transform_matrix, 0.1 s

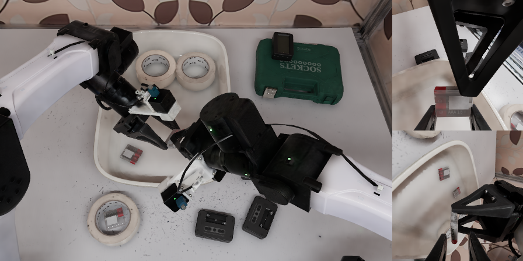R 256 -2 198, 48 57 -67, 35 58 74, 25. L 289 28 165, -41 -70 -58, -86 51 0, 41. Camera 0 2 729, 47 -5 -88, -4 -100 4
right matrix: -0.807 0.345 0.479 0.256 0.585 0.577 0.569 -0.002 -0.080 0.740 -0.668 0.198; gripper: 0.025
left matrix: -0.297 -0.861 -0.414 0.289 -0.498 0.509 -0.702 0.028 0.815 -0.002 -0.580 0.165; gripper: 0.041

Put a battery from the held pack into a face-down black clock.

right matrix: -0.807 0.345 0.479 0.261 0.585 0.579 0.568 0.003 -0.081 0.739 -0.669 0.187; gripper: 0.024
left matrix: -0.297 -0.861 -0.414 0.289 -0.499 0.509 -0.701 0.028 0.814 -0.002 -0.581 0.165; gripper: 0.025
